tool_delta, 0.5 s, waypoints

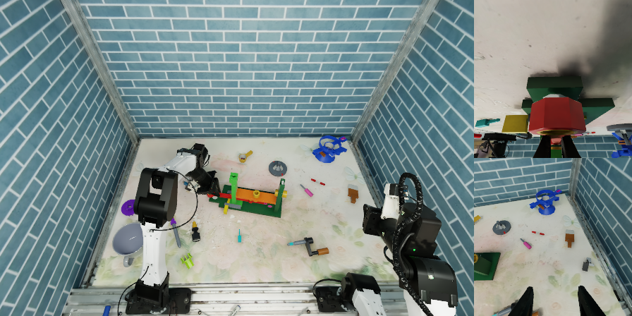R 402 613 317, 16 53 83, 98 0 -19, 44. L -75 855 514, 50 86 -9, 19 -1 98, 12. Camera 903, 1 77 64, 100 -1 0

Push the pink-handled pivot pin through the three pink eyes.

R500500500500500500501 L491499507501501499488
